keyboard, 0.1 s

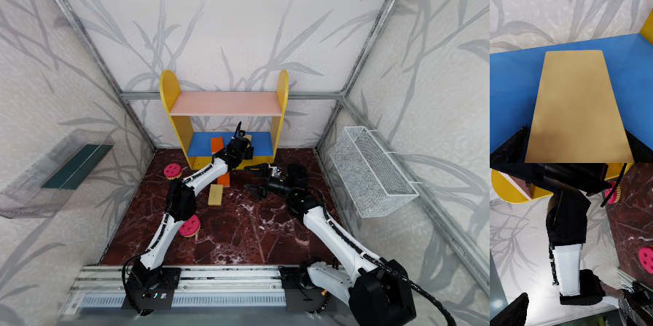R 9 503 343, -92 11 37, 1 97 -26, 87. L -14 640 637, 13 50 86, 99 2 -17, 87. Camera 799, 0 77 64, 100 0 0

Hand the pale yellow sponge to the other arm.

L> a8 f3 s21 k2 j1
